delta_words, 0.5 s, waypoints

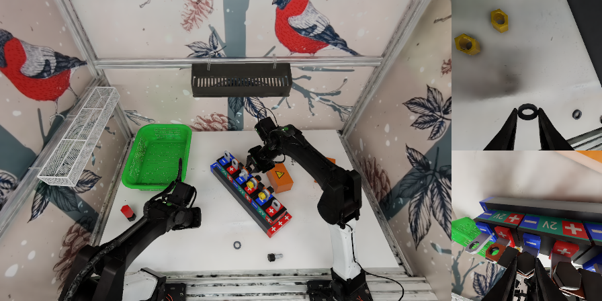R 97 738 519, -43 90 8, 53 33 -78, 24. L -120 828 344, 22 93 28, 97 -23 -1, 29. Camera 887, 0 77 64, 100 0 0

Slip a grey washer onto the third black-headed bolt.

R left 2 down 1 near 1 tipnear 1 tipleft 1 close 24 L right 60 up 39 away 51 tipaway 23 cw 6 tipright 19 close 29
